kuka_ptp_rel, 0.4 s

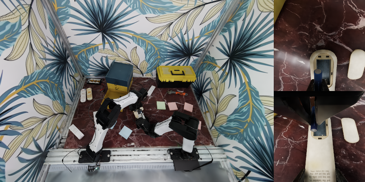R joints 61 109 37 29 32 25, 270 -1 13, 75 28 -59, 36 -93 1, 44. L joints -41 123 95 -56 -9 -62, 342 36 45, 16 5 -99, 36 -93 1, 10. Camera -113 76 901, 60 -6 -80, -3 -100 5

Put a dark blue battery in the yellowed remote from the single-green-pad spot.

R: GRIP(0.0)
L: PTP_REL {A1 -0.01, A2 -0.09, A3 -0.11, A4 0.01, A5 -0.03, A6 -0.06}
L: GRIP(3.3)
